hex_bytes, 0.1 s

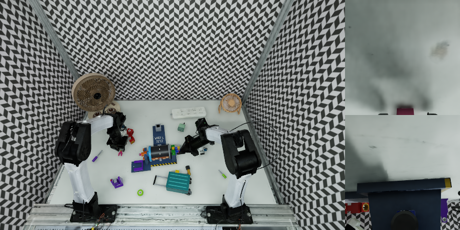R 41 814 410, -74 67 -9, 9 -3 -100, 0. L -313 851 440, -1 99 -17, 100 0 -8, 28. Camera 871, -1 77 64, 100 1 0

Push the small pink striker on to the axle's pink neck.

8017FC7FF800800800FFF8008008008137FE809B29
